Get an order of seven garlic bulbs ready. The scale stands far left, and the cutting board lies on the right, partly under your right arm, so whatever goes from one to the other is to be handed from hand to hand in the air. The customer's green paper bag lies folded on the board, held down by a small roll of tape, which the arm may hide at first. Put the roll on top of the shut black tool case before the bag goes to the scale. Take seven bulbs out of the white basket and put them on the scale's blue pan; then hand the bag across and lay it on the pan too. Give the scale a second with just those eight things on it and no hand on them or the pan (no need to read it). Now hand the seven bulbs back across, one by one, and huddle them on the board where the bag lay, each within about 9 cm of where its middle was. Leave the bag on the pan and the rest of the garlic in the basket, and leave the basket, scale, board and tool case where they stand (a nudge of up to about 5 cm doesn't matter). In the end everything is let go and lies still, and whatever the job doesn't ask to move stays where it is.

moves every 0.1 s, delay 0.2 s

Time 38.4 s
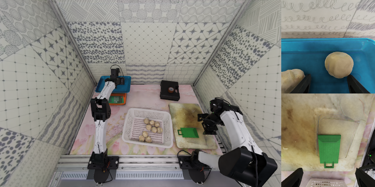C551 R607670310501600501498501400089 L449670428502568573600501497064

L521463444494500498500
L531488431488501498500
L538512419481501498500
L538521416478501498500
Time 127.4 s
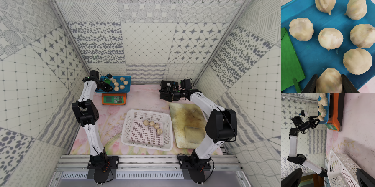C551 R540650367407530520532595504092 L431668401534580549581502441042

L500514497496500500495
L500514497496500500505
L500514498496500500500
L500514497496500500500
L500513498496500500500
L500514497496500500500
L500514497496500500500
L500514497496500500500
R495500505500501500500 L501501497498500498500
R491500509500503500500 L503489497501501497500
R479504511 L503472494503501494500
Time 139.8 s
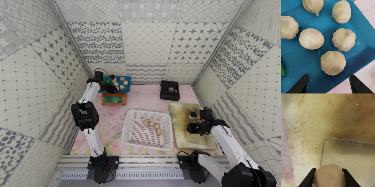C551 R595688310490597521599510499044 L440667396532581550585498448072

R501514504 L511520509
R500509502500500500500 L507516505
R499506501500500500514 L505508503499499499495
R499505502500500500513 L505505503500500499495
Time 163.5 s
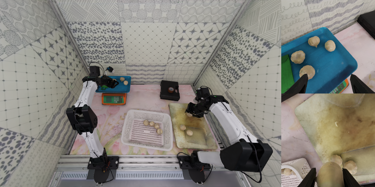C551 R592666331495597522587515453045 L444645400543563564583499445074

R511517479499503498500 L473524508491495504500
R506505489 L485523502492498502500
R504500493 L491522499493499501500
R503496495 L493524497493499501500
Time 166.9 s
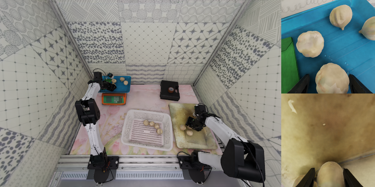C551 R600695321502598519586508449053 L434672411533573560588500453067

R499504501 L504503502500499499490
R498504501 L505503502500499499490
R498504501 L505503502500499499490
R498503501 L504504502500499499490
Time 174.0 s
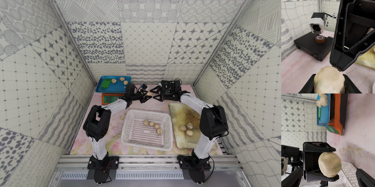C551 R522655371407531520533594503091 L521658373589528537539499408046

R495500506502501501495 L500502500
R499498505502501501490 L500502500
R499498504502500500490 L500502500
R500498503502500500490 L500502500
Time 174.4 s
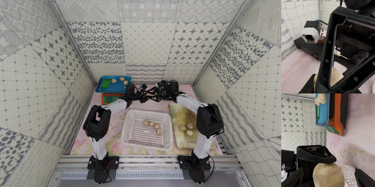C551 R517657371407531520532595503086 L521658373589528537539499408046

R500499503501500500490 L500502500
R500501501501500500490 L500502500
R500502501500500500490 L500502500
R500502501500500500490 L500502500
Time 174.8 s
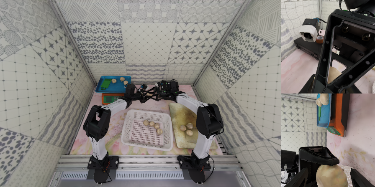C551 R516656372407531520532595504073 L521658373589528537539499408046

R500502501500500500490
R500500500501500500490 L500502500
R500499500501500500490 L500502500
R500499500501500500490
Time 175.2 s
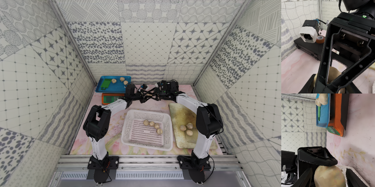C551 R516657372407531520532595503056 L521658373589528537539499408046

R500499500501500500490
R501499500501500500490
R500498500501500500490 L500502499
R500498500501500500495 L500502499
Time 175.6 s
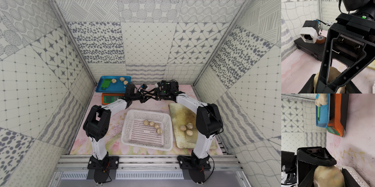C551 R516657372407531521532595503044 L521658373589528537539499408046

R500498500501500500495 L499502499500500501530
R500498500501500500495 L498501499500500501529
R507500495501499499505 L494500495499501501518
R513501490500497498500 L491499492498502502500
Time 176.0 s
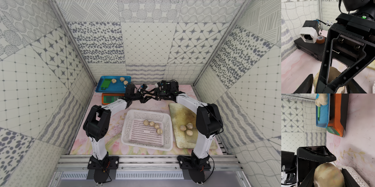C551 R516657372407531521533594504043 L521658373589528537539499408056

R532504479499497493500 L478494487497502502500
R548506467497497488500 L466485485498501503500
R564506447497498478500 L455478496498497505500
R570504431497498469500 L452475508498494506500
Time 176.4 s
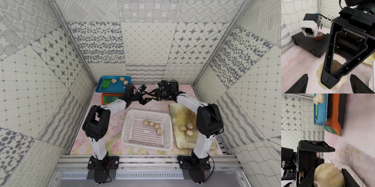C551 R520660370408535519537593505043 L518660371588532534538494408074

R569505419496498464500 L451480527495490509500
R570509416494499461500 L450484542494487511500
R571515415491500461500 L447487551493485513500
R574519416490502460500 L443502554491483514500
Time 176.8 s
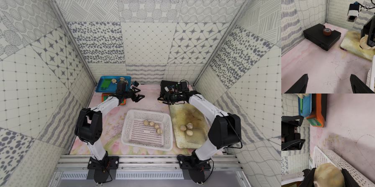C551 R540657355421557522560580508043 L503653376584537540546493411074

R575519416490503460500 L437517550488482515500
R575517415490503460500 L434523546487481515500
R573514417492502461500 L433522542488482515500
R572512419493502462500 L433520539490483514500
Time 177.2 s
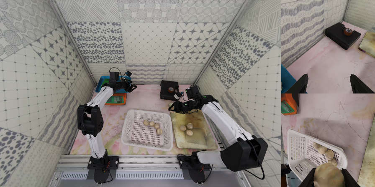C551 R557658337444580523582556506043 L488647393574545551559494419074

R565519424494500467500 L442517532492485512496
R559526429495500471500 L450516527493488510500
R545537440495500481500 L466511520496492508500
R533542451495500489500 L478506516499495506500
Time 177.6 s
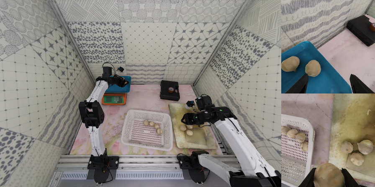C551 R579661313478594526598521505043 L465651409556557560575496434072

R521537464494503496500 L488505507499497504500
R513529473494505499500 L493503504500498503500
R506516484496504500500 L495503503500499503500
R502508489497502500500 L495503503500499503500
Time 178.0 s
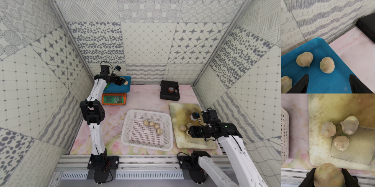C551 R589672300490597524599510502043 L459652414552560561578497438071

R500504491497501501500 L495503503500499503500
R500504491497502501500 L495503503500499503500
R500504491497502501500 L495503503
R500504491497502501500 L496503502
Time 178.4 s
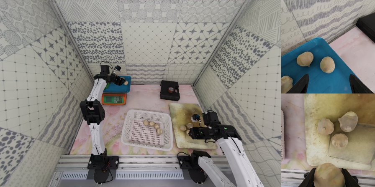C551 R590674299491597524600509501043 L459652414551560561578497438071

R499504491496502501500 L497502501
R499503492497501501500
R499502494497501501500
R499502496
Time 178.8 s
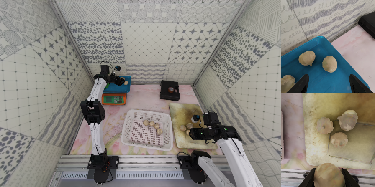C551 R590674298491597523600509500043 L458653414549561562579499438071

R499501498
hold
hold
hold
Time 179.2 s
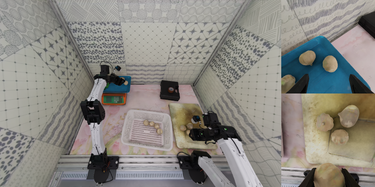C551 R590675296491597521600510500043 L458653414549561562579499438071

hold
R501505506503500500500 L504499502504504499500
R501510511505500499500 L506499504508509498500
R502526513506500499500 L507511505511514496500
R502538514507500499500 L507525504511518494500
R502540510505500499500 L506536505507515493500
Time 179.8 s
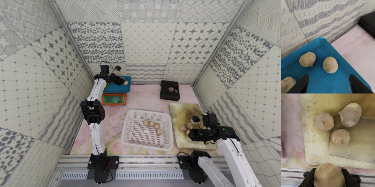C551 R590677296490597521599510499043 L458653415550560562578500437071

R501535509504500499500 L507537507504512493500
R501523510505500499500 L515531512502507495500
R501518508504500499500 L523525516501504496500
R501510506503500499500 L524516515501503497500
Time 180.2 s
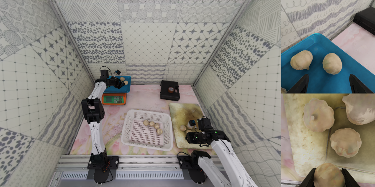C551 R590692295490598519599510499043 L458665417560555558570500428071

R501505504502499499500 L525505513502503498500
R501501505502499499514 L519497508503502498500
R501501504502499499513 L513497505
R501501504502499499508 L507499504501500498495
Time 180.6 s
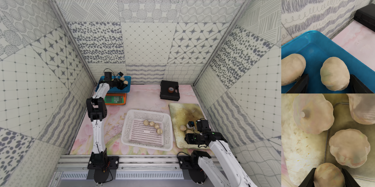C551 R590696295490598520599510498045 L462672421563554556567499426071

R501501503 L506500504500500498495
R501500503 L506500503500500499490
R501500503 L506499503500500499490
R501500502 L505498501500500499490
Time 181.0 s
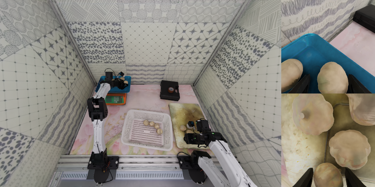C551 R590696296490597520599510498055 L464672421563553556567499426065

L505498501500500499490
L506500500500500499490
L505500500500500499490
L504500501500500499490
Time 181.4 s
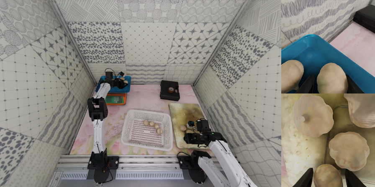C551 R590696296490597521599510498055 L464672422563553556567500426050

L501500501500500499490
L500500501500500499490
L500500501500500500495
L500501501500500500495
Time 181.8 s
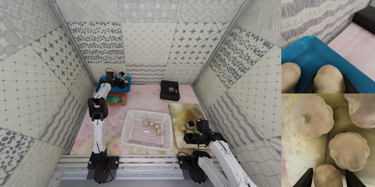C551 R590696296490597521599510499055 L465672422564553556567499426043

R500495495497500500500 L500492501502500497495
R499491489494500501500 L500484501504501495505
R498474486493500501500 L498467498507501491500
R498458487494501501500 L497452495509502488500
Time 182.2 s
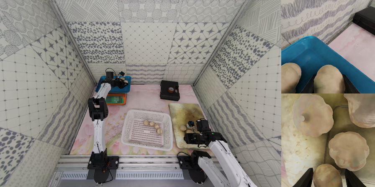C551 R590696296491597520600510499055 L465671422564552557567499426043

R495439496497501503500 L498436488511502487500
R492430499498501505500 L497417485515502487500
R482433515501501513500 L511418476517505490500
R472441529502501520500 L523426470517507493500
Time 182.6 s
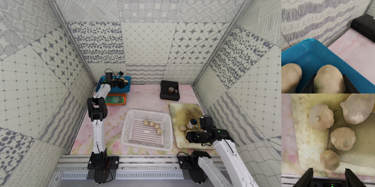C551 R590682296490597520600510499055 L465669422568545558567493426043

R459456546501500529510 L542446459514510495500
R450462559502500536510 L557462452510513496500
R445466567502499539512 L568473446508514497500
R444465571504499541507 L570474445509514497500
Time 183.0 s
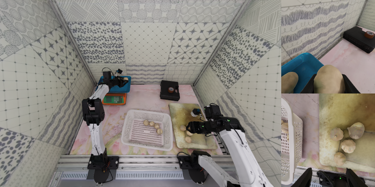C551 R584665307475594523597526500061 L471656414573535559564496423043

R445461572505500541510 L565475446509511496500
R445459573505500541507 L560476449510509496500
R446458574504499542510 L557481451510507496500
R447457574503499542506 L555486453509506497500
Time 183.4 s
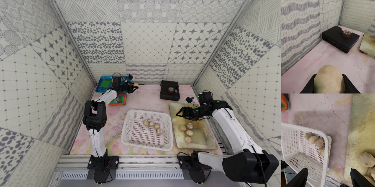C551 R571659325447582521584554500073 L493658398581534547552494415043

R449456576503499541509 L548489458508505497500
R450455576503499540507 L540489463507504498500
R447464569504499535508 L525486474506502498500
R444474561505499530505 L515483482506501498500
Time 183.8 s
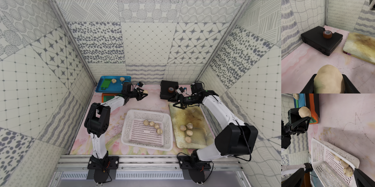C551 R555651351420555523557583500086 L515662379587532537541494409043

R445490542504498520500 L504478491506500498500
R449503528504497512500 L498477496506499498500
R463510513502497506500 L496476498506498498500
R474513505501497503500 L495476498506498498500
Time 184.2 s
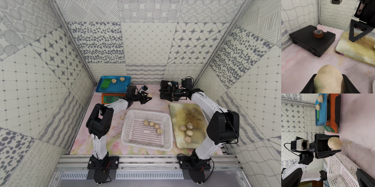C551 R539649367409534524536593502092 L522665374588533534537494407043

R487508505 L495476498506499498500
R494504506 L495477498506499498500
R498503506 L497479498505499498500
R498503505 L498487499504499499500
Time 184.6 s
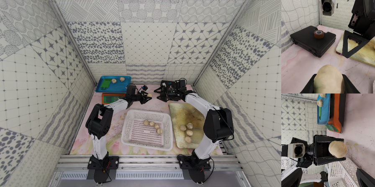C551 R531652368407531521533594504092 L522663373588532535538495408043

R498504504 L499497500
R498503503 L499504500
R499502502 L499506500
L500504500
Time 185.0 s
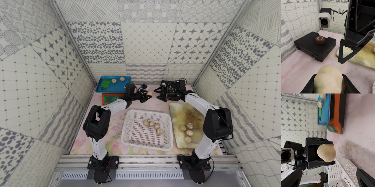C551 R531652369407531521533594504092 L521657373589528537538499408043

L500503500
L500503500
L500503500
L500503500
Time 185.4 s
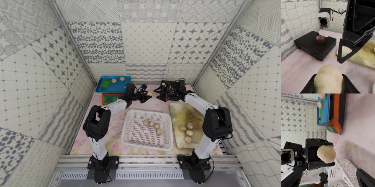C551 R530653369407531521532595504092 L521658373588529537539499408043

L500502500
L500502500
L500502500
L500502500
L500502500
L500502500
R495499502 L501502500
R492499505500501501500 L500502500
R482500508
R475499511501503501500
R472500512502503500500
R472501513503503499500
R479500512503503499500
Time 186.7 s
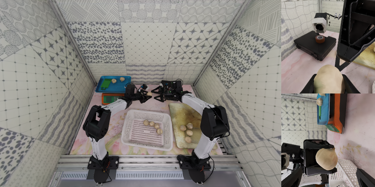C551 R524655369407530519531595502092 L521658373588529537539499408043

R486500511503503499500
R493499509503503499495
R497497509503503499495
R499496508503503500490
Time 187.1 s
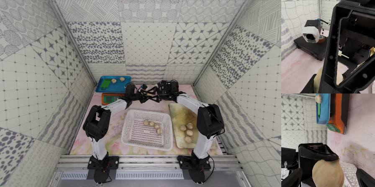C551 R517657370406531518532595502092 L521658373588529537539499408043

R500495508503502500490
R500496507503502500490
R501497507502502499490
R501496506503502499490
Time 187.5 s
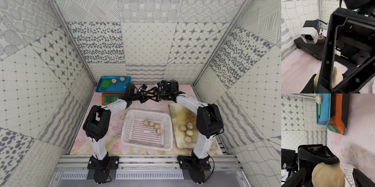C551 R516657371407531518532595503079 L521658373588529537539499408043

R501496506502502499490
R501498503502502499490
R501499502501501500490
R501499501501501500490
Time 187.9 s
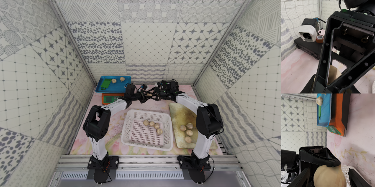C551 R516656372407531520532595504064 L521658373588529537539499408043

R500499500500500500490
R500500499500500500490
R500500499500500500490
R500500499500500500490
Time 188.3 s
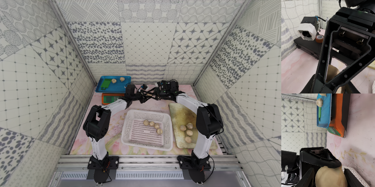C551 R516656372407531521532595504051 L521658373588529537539499408043

R500499498500499501490
R500499498500499501490
R500499498500499501495
R500499498500499501495
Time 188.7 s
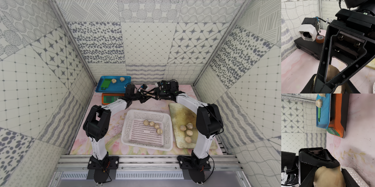C551 R516657373408531522533594504042 L521658373588529537539499408043

R500499498500499501495 L500500499499500500533
R500499498500499501505 L499500499499501500533
R506500493500497499500 L495498495499502500520
R512502489500496498500 L490496491498503501500
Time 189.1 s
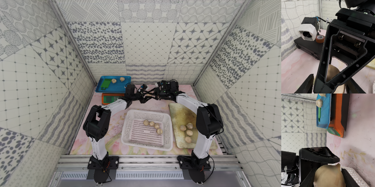C551 R516656373407531521532594504042 L521658373588529537539499408064

R530505478502493493500 L475489487498502502500
R545505468505491489500 L461481484498501502500
R562502451510486482500 L447476496499497504500
R569499435514480476500 L440475510500493506500
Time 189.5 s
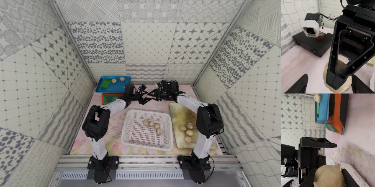C551 R517658370407532517533594506042 L519660372588532535538496407074

R570500426515477472500 L435482527499489508500
R570501424515476469500 L434485538498487509500
R571503426514477468500 L432487543499486510500
R573504428512477467500 L431496546497485511500
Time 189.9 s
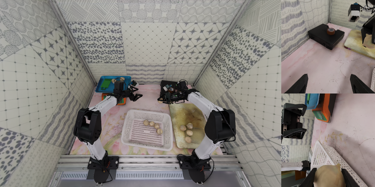C551 R537659358413547512549585521042 L500655377583537542546497411074

R573505428511477466500 L428509544494484511500
R574509426509477466500 L427515541493483511500
R573511424508477466500 L424517538494483511500
R573511424508476466500 L423516537495482512500
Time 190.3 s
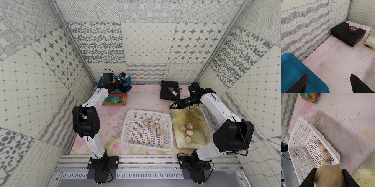C551 R562658341431572510567557548042 L474648395570543557562503422074

R572509426509475467500 L423515535495483511500
R570508428509474467500 L424515534495483511500
R564516432507478471500 L433514530495485509496
R558524435505482475500 L442514525496486507500
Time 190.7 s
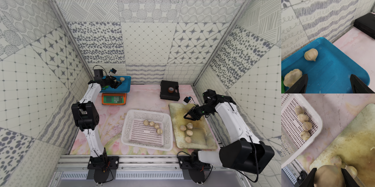C551 R584660323456588514571525566042 L449651409553551567575508434074

R543534443499490485500 L461510518497491505500
R531538453497496492500 L474505513499494503500
R515532465494500498500 L487502507500497502500
R504524471493502501500 L494502502
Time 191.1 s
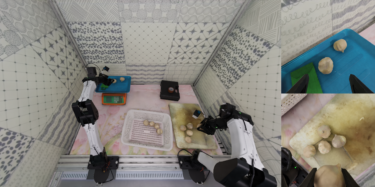C551 R601666308474595520569503572042 L432653418541555573582512444071

R499510481494501501500 L497502501
R496504485495500501500 L497502501
R496500487495500501500 L497502501
R495500486494500502500 L497502501
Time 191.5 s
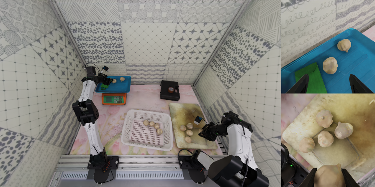C551 R606675302476595519571504571042 L429653419540555573583513445071

R495500485494500502500 L497502501
R495500485494500502500 L498501501
R494500486494500502500
R494500488495500502500
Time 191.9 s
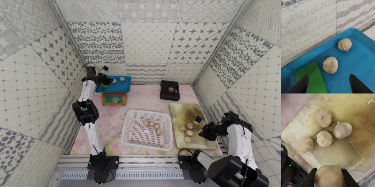C551 R606675301477595519571503570042 L429653419539555574583513446071

R495500492496500502500
R497501495
R499501498
hold
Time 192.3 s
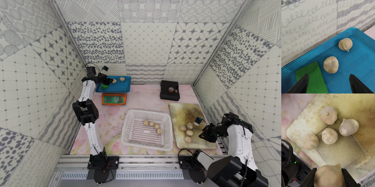C551 R605675299476596515571507570042 L429654419539556574583513446071

hold
hold
R504507506502500498500 L500503504502500501500
R508514510504500497500 L500506508504499501500
R509530512505500496500 L502523509503499501500
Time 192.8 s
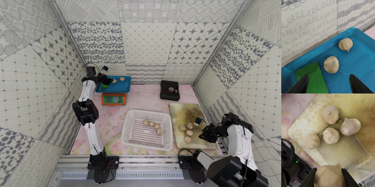C551 R605675298475596514571508570042 L428654419538556574583514446071

R510542513506500496500 L505541509
R507543509504500497500 L511545514498499499500
R506538508504500497500 L515538522498499499500
R506526508503500498500 L518524525
